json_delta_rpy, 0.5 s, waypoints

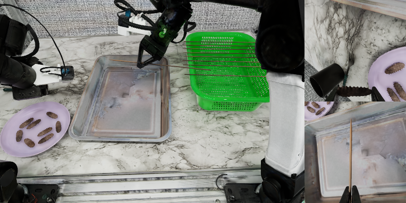R 330 3 157, -10 57 -81, 95 -19 -25, 2. L 282 294 121, 57 10 -82, -80 -17 -58, 41. Camera -124 -39 500, 66 2 -75, 0 -100 -2

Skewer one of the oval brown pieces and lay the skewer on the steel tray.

{"right": {"position": {"x": 3.8, "y": 64.7, "z": -21.4}, "rotation": {"roll": -0.1, "pitch": 3.9, "yaw": -4.2}, "grip": 0.00}, "left": {"position": {"x": 56.4, "y": -27.6, "z": 12.7}, "rotation": {"roll": 1.7, "pitch": -23.3, "yaw": -16.7}, "grip": 0.43}}
